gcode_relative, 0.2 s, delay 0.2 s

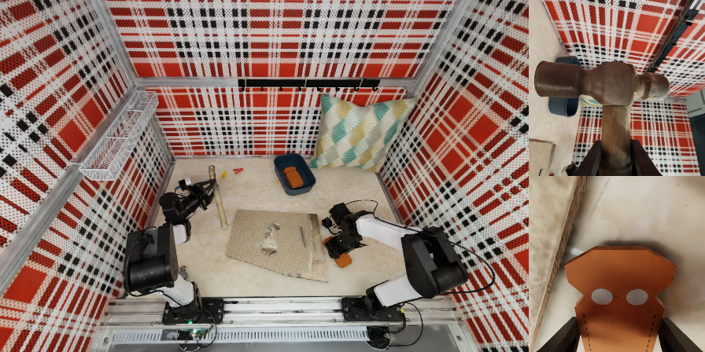R 206 -238 16, -2 -1 -100, 45 -89 0, 64. L 393 257 221, 76 -65 2, 4 7 100, 21. Camera -123 75 884, 64 -1 -76, -1 -100 1

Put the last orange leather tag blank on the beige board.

T1 G91 G1 X7.6 Y13.9 Z29.8 A0.0 B-0.2 C-3.8 S58.9
T2 G91 G1 X0.0 Y0.0 Z0.0 A0.0 B0.0 C0.0 S0.0
